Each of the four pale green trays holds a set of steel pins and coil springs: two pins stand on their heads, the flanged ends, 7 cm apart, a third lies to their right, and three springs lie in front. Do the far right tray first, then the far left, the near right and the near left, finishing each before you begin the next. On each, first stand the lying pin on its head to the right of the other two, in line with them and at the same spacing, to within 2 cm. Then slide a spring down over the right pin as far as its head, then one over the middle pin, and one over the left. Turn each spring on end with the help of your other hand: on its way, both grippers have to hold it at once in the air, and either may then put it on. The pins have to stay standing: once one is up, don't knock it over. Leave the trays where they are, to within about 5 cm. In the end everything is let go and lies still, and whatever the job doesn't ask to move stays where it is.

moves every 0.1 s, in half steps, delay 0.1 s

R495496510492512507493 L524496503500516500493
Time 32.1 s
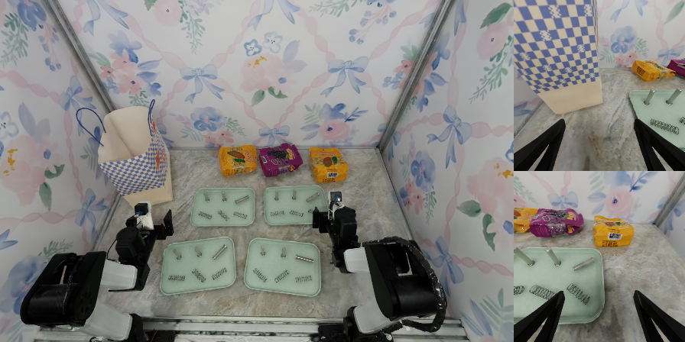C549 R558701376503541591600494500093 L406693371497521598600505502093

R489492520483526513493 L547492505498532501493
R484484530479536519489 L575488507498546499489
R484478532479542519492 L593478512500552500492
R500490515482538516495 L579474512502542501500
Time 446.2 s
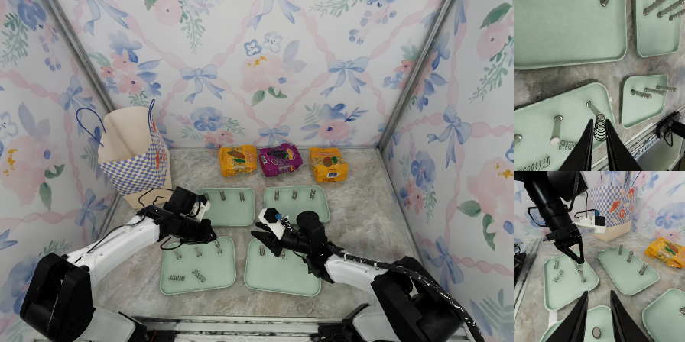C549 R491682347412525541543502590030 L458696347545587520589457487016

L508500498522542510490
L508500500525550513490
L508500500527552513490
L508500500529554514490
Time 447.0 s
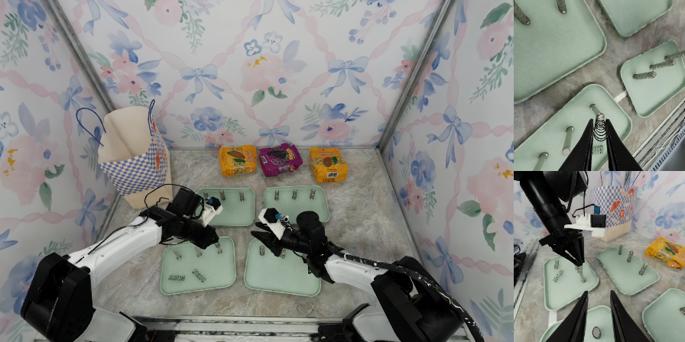C549 R491682347412525541543502590030 L460697345544587520577474442016

L507498496529556512490
L507498496529556514490
L505500494529556514490
L505500494529556514490
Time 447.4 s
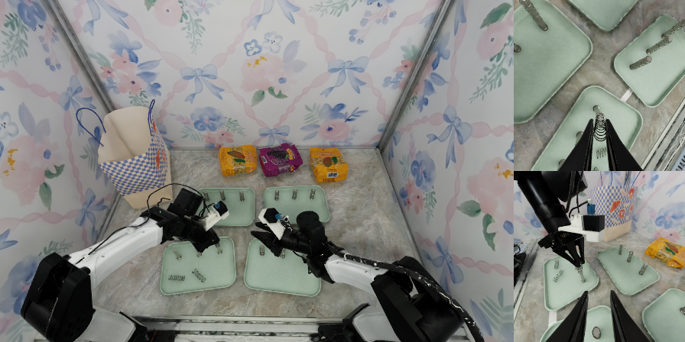C549 R491682347412525541543502590030 L461697345544588519561486422016

L503504495521540508490
L501506498514526506490
L501510498507514502490
L502512499504510501490
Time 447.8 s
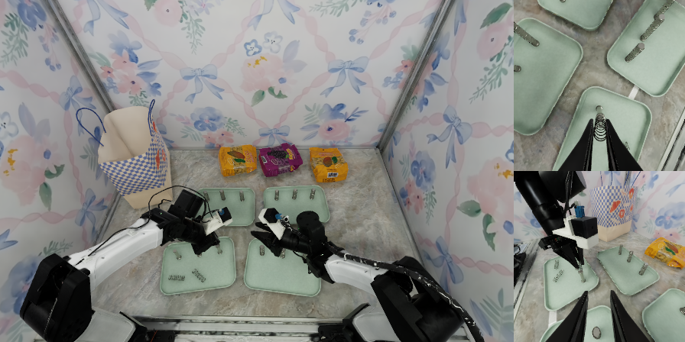C549 R491682347412525541543502590030 L461697344544588520546496411016

L502520499504506501490
L502524499
L502530501
L504530505
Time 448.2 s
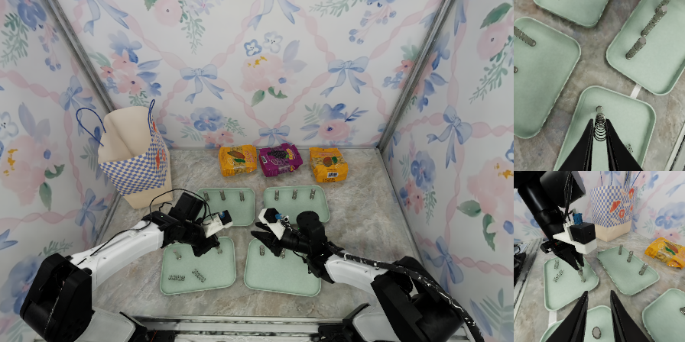C549 R491682347412525541543502590030 L461700344544587520545498411016

L504524505
L503528503
L502530501
L502534499
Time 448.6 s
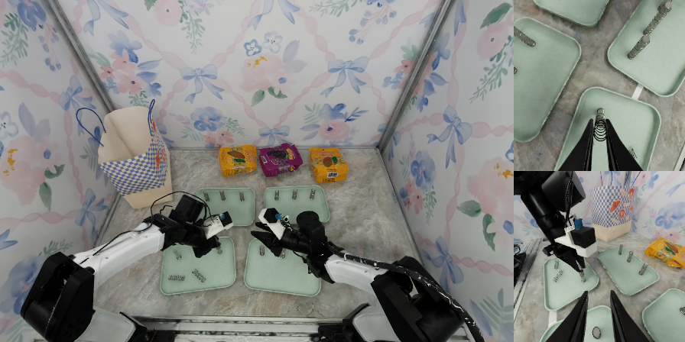C549 R491682347412525541543502590030 L461702344545587522545499410016

L502528499
L502526501
L502528501
L502532499
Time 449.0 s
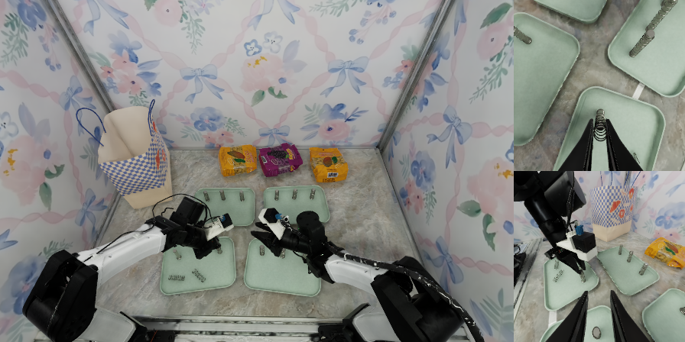C549 R491682347412525541543502590030 L461704344545587522545499410016

L502528499
L502522499
L502516501
L502516499
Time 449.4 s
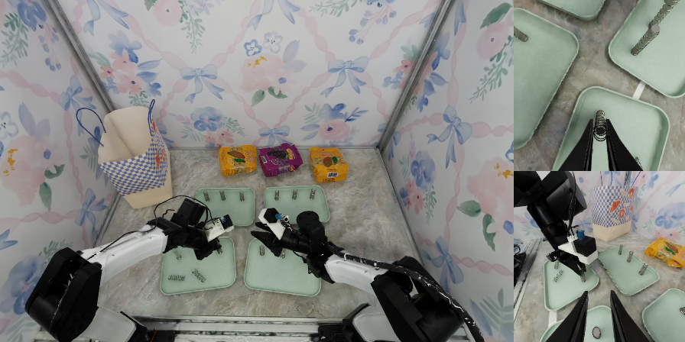C549 R491682347412525541543502590030 L461706344545587522545499410017

L502516499
L502516499
L501514498
L499506498
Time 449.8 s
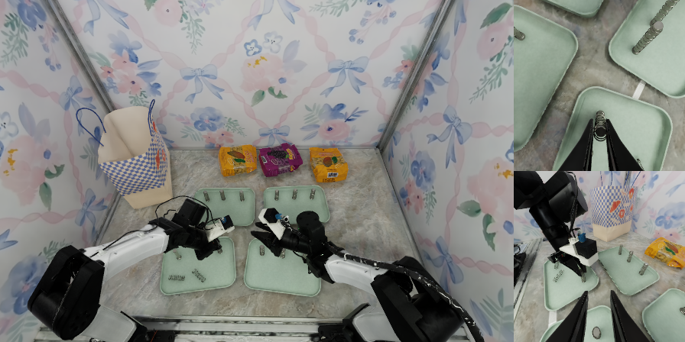C549 R491682347412525541543502590030 L461707344544587521544499410017

hold
L499502498498502499520
L499502498498500499520
L499500498498500499517
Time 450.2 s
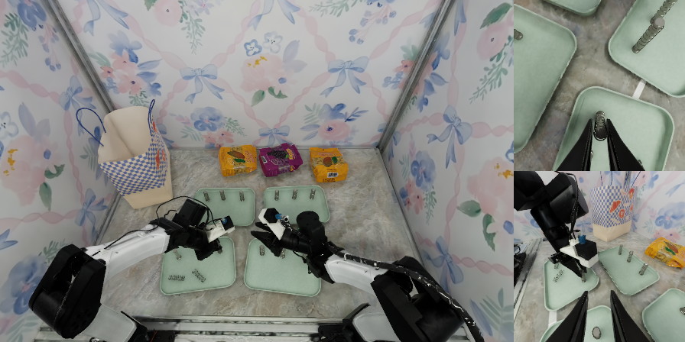C549 R491682347412525541543502590030 L461708344544587521543499410027

hold
hold
hold
hold
